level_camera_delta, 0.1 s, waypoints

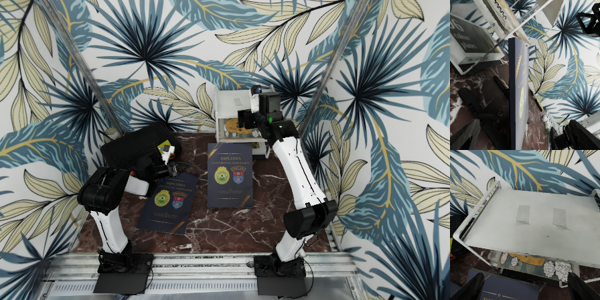R 113 495 590, -21 46 86, 97 -1 24, 89. L -153 734 500, 95 -1 32, 19 -80 -57, 93. Camera 895, 2 78 63, 100 -3 0

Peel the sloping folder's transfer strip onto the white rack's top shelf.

R504496478501500501505 L500500499500500500501
